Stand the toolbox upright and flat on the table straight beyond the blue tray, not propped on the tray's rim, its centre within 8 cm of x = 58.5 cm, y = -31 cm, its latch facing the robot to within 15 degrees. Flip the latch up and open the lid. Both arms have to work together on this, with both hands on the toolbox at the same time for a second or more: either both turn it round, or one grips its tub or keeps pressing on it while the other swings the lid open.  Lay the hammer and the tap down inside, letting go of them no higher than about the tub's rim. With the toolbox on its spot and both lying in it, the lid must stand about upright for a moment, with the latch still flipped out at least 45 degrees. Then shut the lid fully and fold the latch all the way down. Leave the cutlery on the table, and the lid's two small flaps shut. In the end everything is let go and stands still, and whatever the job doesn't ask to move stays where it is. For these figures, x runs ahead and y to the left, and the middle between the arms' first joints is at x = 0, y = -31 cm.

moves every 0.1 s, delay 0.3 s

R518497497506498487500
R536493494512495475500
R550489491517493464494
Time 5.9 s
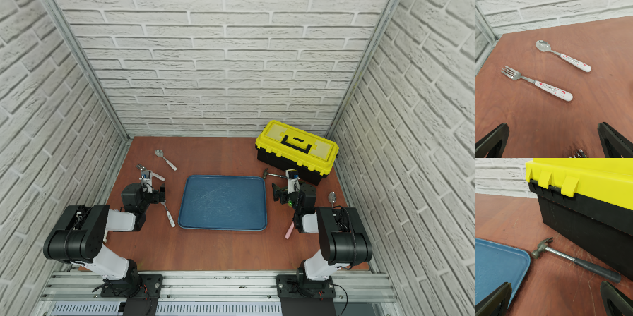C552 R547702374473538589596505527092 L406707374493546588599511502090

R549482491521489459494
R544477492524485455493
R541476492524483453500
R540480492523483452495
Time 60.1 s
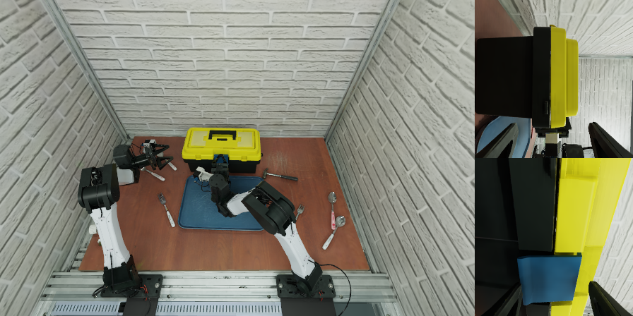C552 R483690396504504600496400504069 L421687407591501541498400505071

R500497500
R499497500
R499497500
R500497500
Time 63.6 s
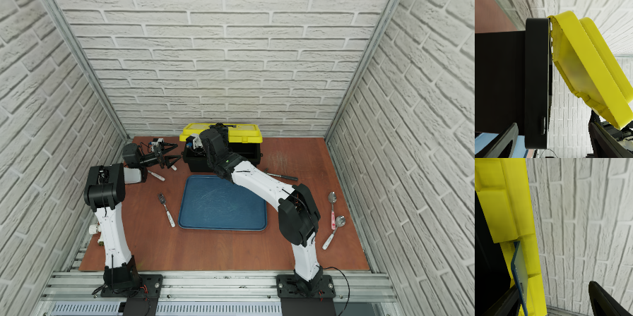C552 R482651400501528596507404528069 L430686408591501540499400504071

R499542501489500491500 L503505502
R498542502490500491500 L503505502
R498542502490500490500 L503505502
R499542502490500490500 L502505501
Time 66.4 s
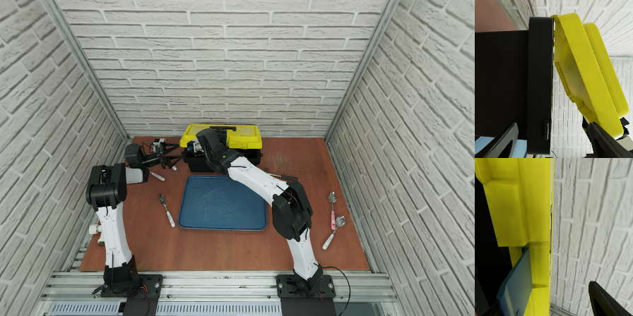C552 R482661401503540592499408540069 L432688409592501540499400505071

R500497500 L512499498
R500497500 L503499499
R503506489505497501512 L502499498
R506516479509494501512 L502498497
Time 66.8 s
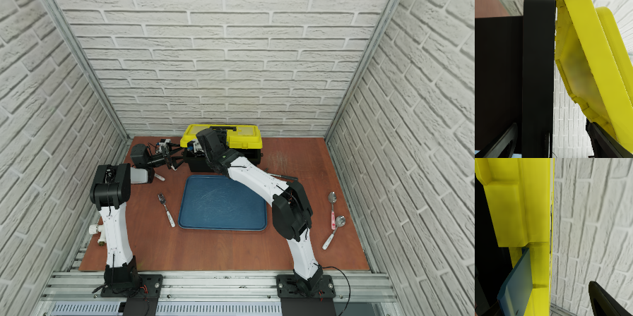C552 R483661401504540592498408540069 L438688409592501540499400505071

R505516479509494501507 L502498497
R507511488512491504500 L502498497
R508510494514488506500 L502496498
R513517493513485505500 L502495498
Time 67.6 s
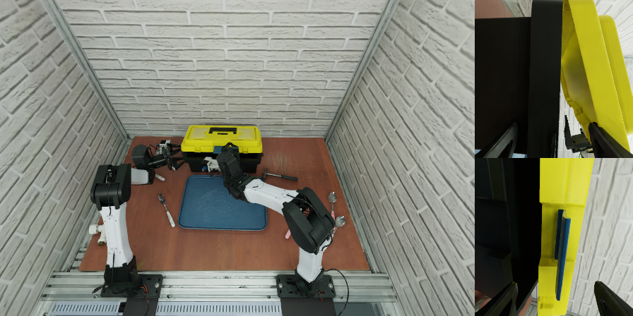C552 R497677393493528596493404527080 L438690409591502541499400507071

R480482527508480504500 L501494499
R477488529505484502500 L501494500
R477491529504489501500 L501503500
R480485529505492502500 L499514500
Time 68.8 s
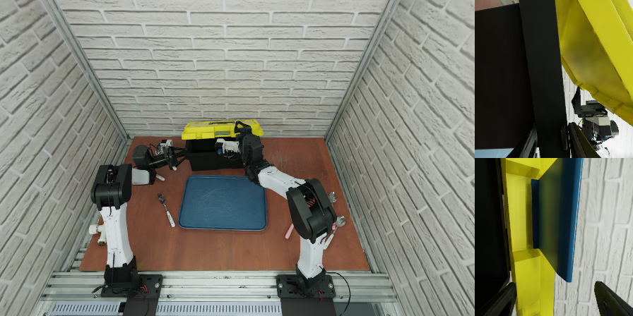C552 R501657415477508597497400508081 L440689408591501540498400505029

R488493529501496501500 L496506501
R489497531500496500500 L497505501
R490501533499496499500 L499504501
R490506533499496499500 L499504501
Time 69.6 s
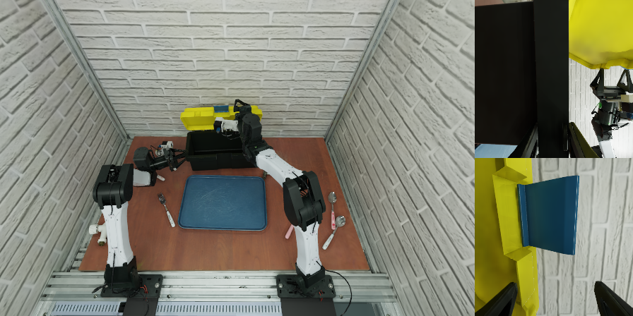C552 R499643431477497597501400498081 L440691408591500540499400504027

R492525527496497498500 L499502500
R492527525496497498500 L499502500
R491529521495497498500 L499502500
R491530518495497498500 L499502500
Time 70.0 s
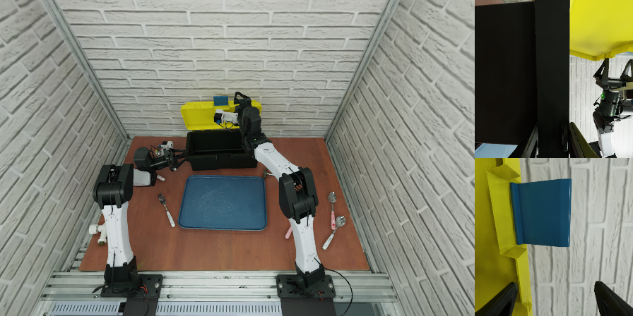C552 R500640439477494597502400494081 L440691408592500540499400504027

R491531517494497497500 L499502500
R491531517494497497500 L500502500
R491532516494497497500 L500502500
R491533516494497498500 L500502500
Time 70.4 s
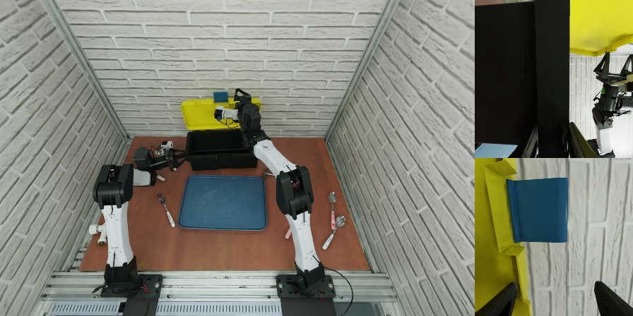C552 R500640442478492597503400492081 L440691408592500540499400504027

R491533516494497498500 L500502499
R491533515494497498500 L500502499
R491533512494497497500
R491533510493497497500
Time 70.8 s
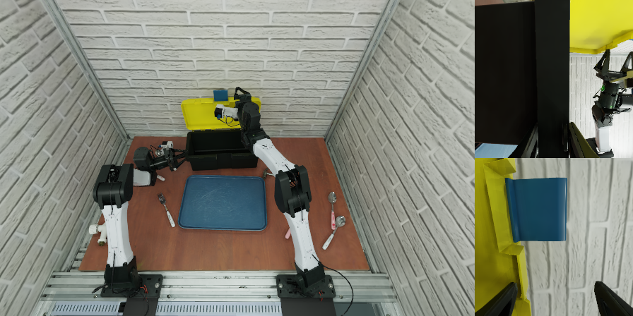C552 R500640444478491597503400492081 L440691408592500540499400504027

R491532509493496497500 L500502499
R491531509494496498500 L500502499
R491531509494496498500
R492529507494497498500
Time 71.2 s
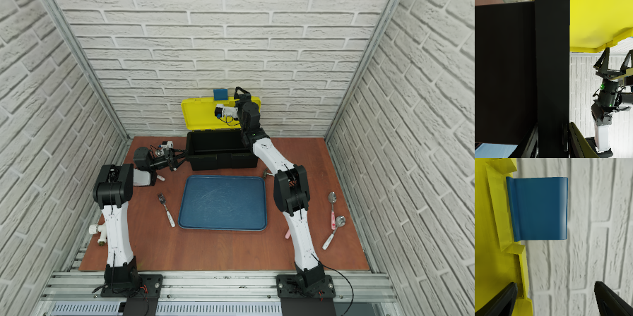C552 R500640445479491597503400492081 L440691408592500540499400504027

R493522504495498498500
R496508501
R498496499
R499492498
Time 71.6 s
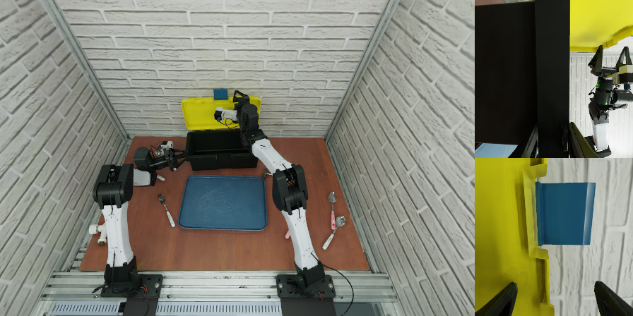C552 R498649447476498597500400498081 L440691408592500540499400504027

R499494499
R500495499
R500495499
R500496499
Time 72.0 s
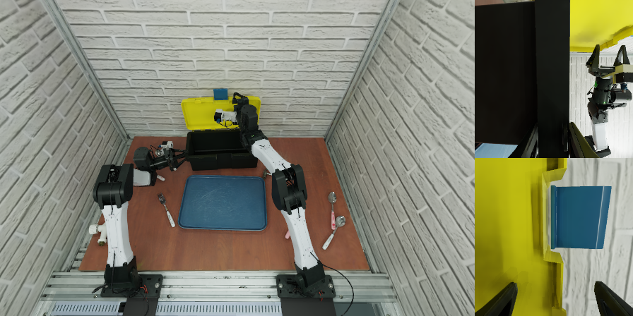C552 R498649447475498597500400498081 L440691408592500540499400504027

R501496499
R501496500
R501496500
R501496499
R501497499
R501498499
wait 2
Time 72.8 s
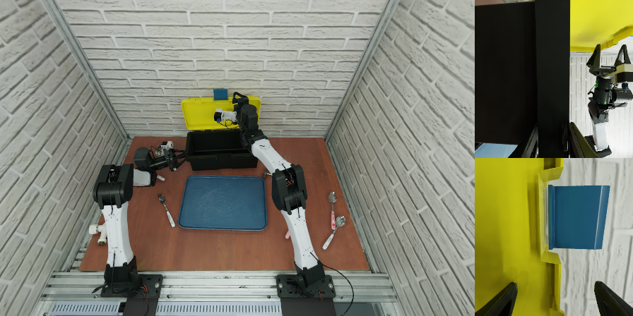C552 R498649447475497597500400497081 L440692408592500540499400504027

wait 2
R502498492
R504497485
R508495471
R512484460
R514474448505500503500 L499500500499501500490
R514469443507500503500 L498500500499502500490
R522488451495501501500 L498500500499504500490
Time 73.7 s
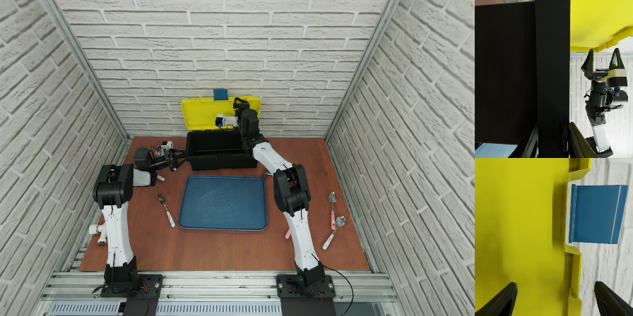C552 R501655441476504597498400503081 L440692408592500540499400504027

R532510462483501497500 L497500500499506500490
R540531471471502495486 L496500499499508500490
R547552473462502493486 L496500498500509500490
R549566472456503494472 L496501497501509500490
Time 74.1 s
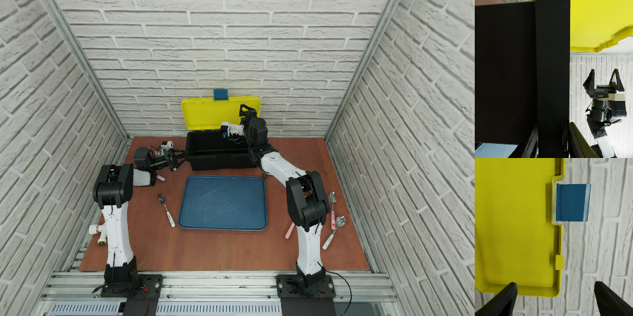C552 R507649425476504597499400504081 L440691408592501539499400504027

R545575468453502496479 L497501497501509500490
R541574464452502499485 L498501497501509500490
R540566462453502501495 L499500497501508500490
R540557461455503504500 L500501497502507500490
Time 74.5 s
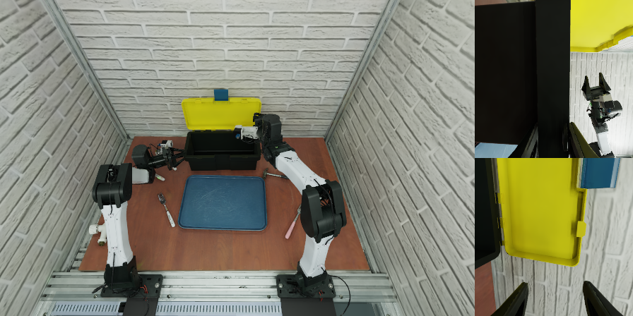C552 R524659418482536592496407536048 L438691409594501535499400505027

R539557460455503506500 L501501497502506500490
R537565458453504508500 L501501496502505500490
R535572456451505510500 L502501496502505500490
R532571454452505511500 L502501497502504500524
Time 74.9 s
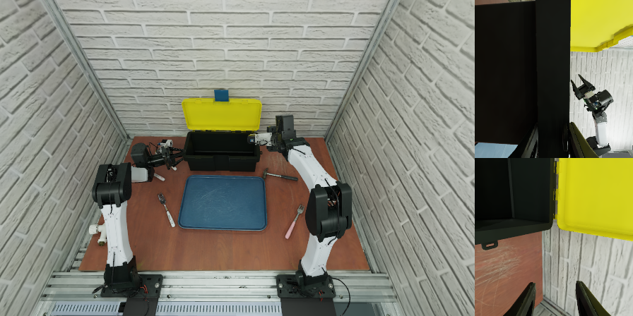C552 R540671409486569571502429570043 L437691409595501532499400506027

R530563453454506513500 L502501497502504500524
R527555453456506514500 L503500497502502500521
R525551454458507515500 L502490502508500501500
R512538460467504512500 L489490503508499501500
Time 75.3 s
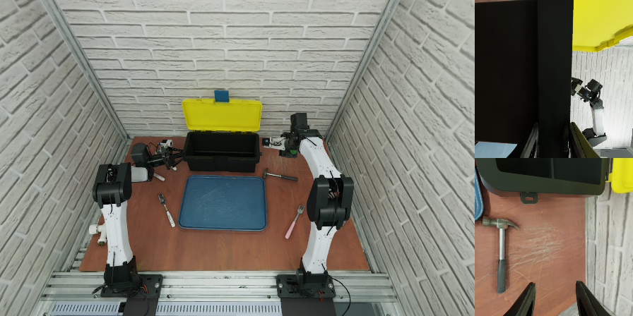C552 R554687401484589542515460591043 L437694408596501527498401512048

R500525465476501509500 L475490504508499501500
R491513472484499507500 L465490505508499501500
R487506479489498506500 L457490507508497502500
R489506483491498505500 L459492490509487507500
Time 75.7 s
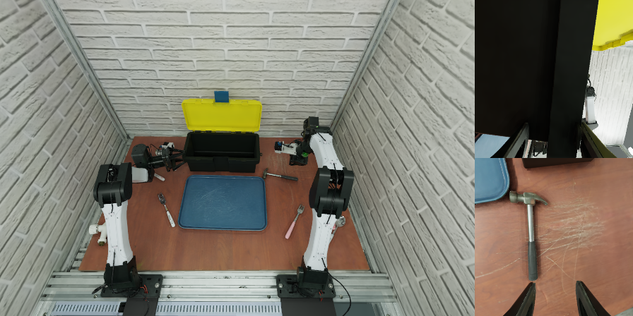C552 R562696395480595522524483596043 L436694407597501525498401512048

R490506485491498504500 L463494472510478513500
R491506487492499504500 L465490458511471519500
R493506489493499503500 L462481461517468525500
R496507491495499502500 L458482465517469532500
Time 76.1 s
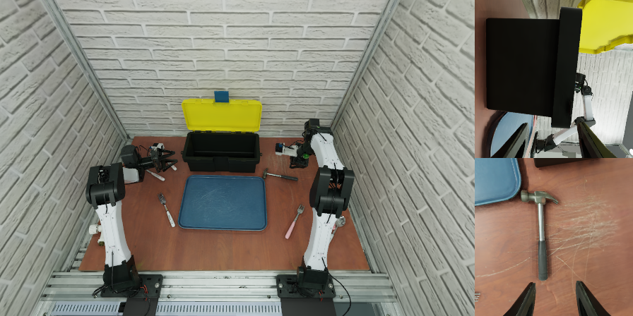C552 R561695393477596518523487596043 L422697399593505537499401516048

R498505495497500500500 L455490465513469535500
R500503498 L454495463507473538500
R500502499 L454499460503475540500
R501502499 L453502458497480542500
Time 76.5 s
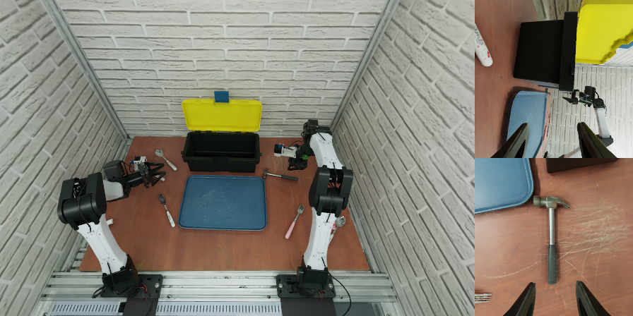C552 R559696391474596514523492597043 L413693385578519559516402511048

R502502499 L454507453492484543500
R501502499 L454511449486489542500
R501502500 L456515443481493541500
L458516440476498540500
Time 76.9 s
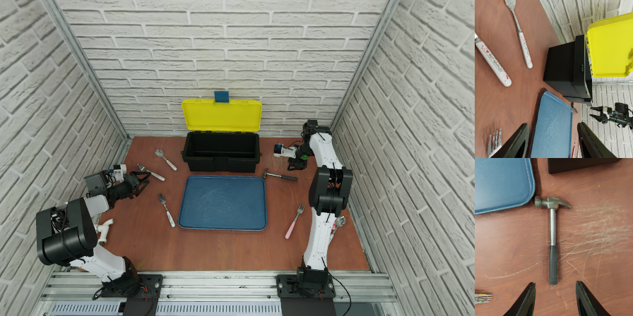C552 R559696391474596513523492597043 L401690372552542574545413517048

L458510440474502539500
L458505441473508537500
L459503439471511534500
L462503439469515530500
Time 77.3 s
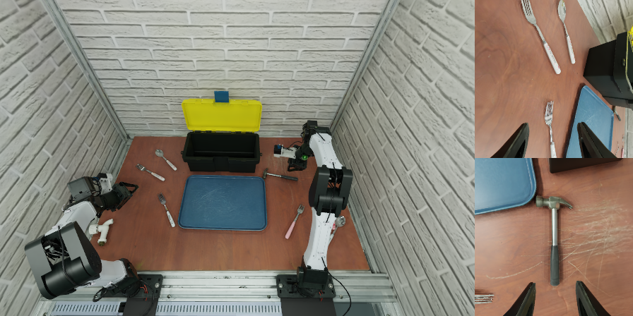C552 R559697390474596513523493597043 L388694355527573563572441538048

L464503439468518526500
L466504441468521521500
L468503442467522518500
L469501443468523516500
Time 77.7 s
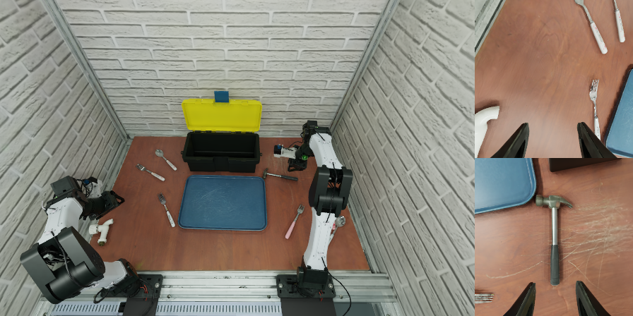C552 R559697390475596513523493597043 L379694342513590542585468541048

L469498444468524514500
L478496458477519511500
L486494471485513508500
L493493483492509506500
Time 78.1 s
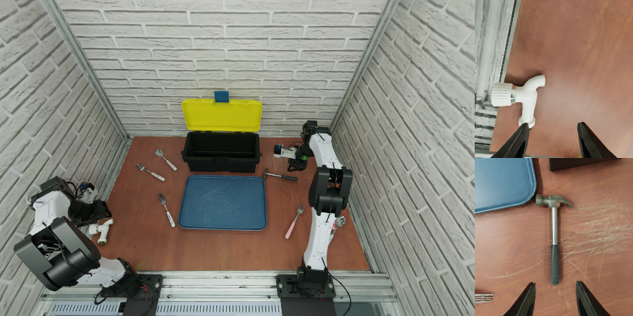C552 R559697390475596513523493597043 L369697327506599509595491529048

L493492489495505506500
L493492492497504506500
L493492494498503505500
L495492496499502504500
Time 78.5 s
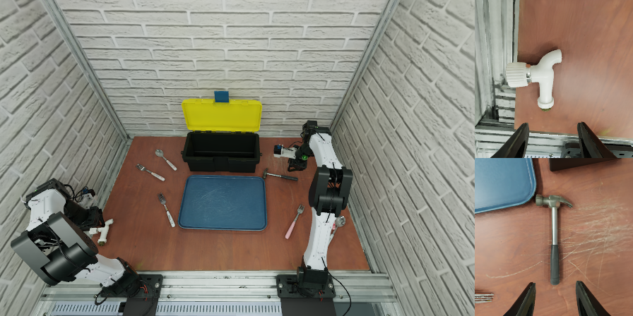C552 R559697390475596513523493597043 L368698323505600500597495522048

L496493498500501503500
L498495499
L500497499
hold
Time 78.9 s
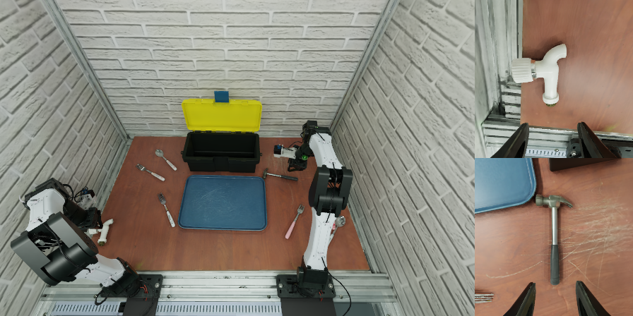C552 R559697390475596513523493597043 L366696322502600498598499520048

hold
hold
hold
R498514501 L500516501
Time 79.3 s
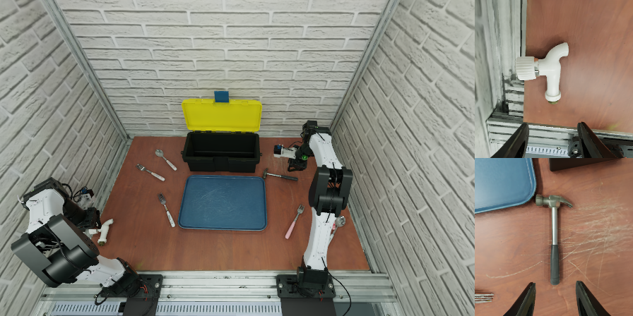C552 R559697390475596513523493597043 L366695321500600498598500520048

R496529502 L500531502500498500500
R497526502 L501531501
R497526507502501500500 L500535502
R498525511504502500500 L497535505
R498527509502502500500 L498535504
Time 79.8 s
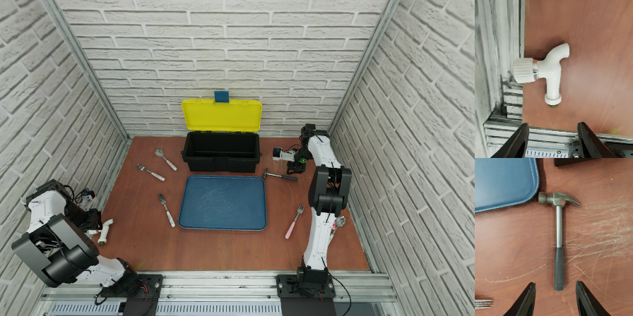C552 R558704389475596510523496597043 L367701321501600498598500520048

R497526508 L499532503
R498523509 L498527504
R498521507 L499525503
R499518506 L500523502
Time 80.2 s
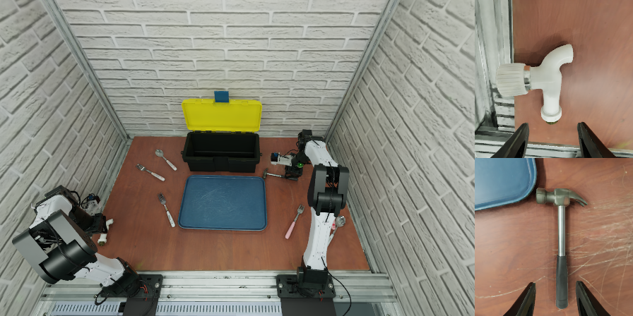C552 R557711390475596512524495597043 L366709321501600498598500520048

R499516505 L501521501
R500512504 L501517501
R500512503 L502516500
R499513503 L503517499
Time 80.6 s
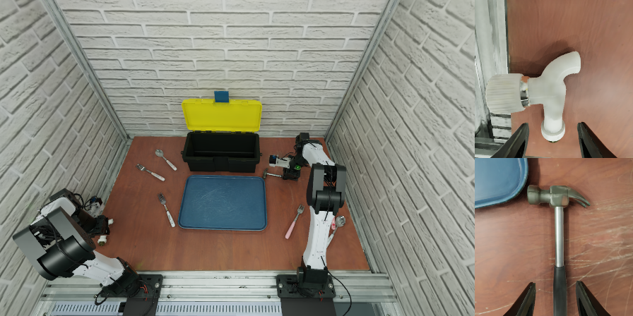C552 R556715391475596512524494597043 L366714322500600499598500520048

R499515502 L504518498
R499515502 L504518498
R500512501 L503515498
R500508501 L503512499
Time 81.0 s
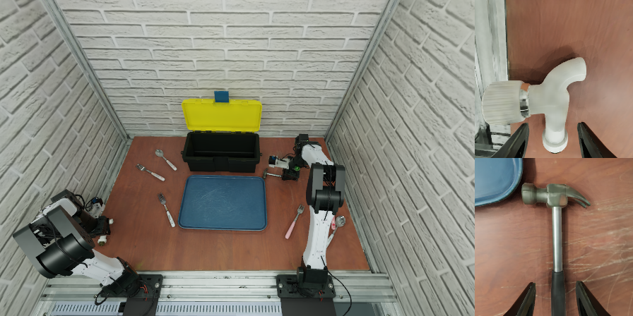C552 R556718392475596513524493597043 L366716322499600500598501520048

R501506501 L504510498
R500505501 L504510497
R500505501 L505510497498498498500
R500505500 L505510497498498498500
